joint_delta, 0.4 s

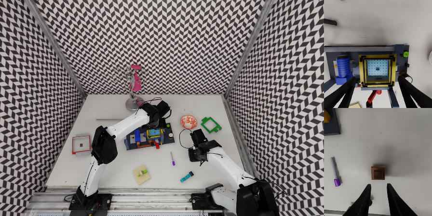R joints 18 67 38 -47 3 13, 212 -244 55, 24 3 -97, 9 -100 -1, 36. L joints -44 129 121 -70 -14 -53, 376 -6 102, 29 4 -96, 17 -99 1, 89. Camera -107 -60 880, 63 0 -77, 0 -100 -1

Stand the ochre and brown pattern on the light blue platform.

R502533476568505501501 L500500500500500500501
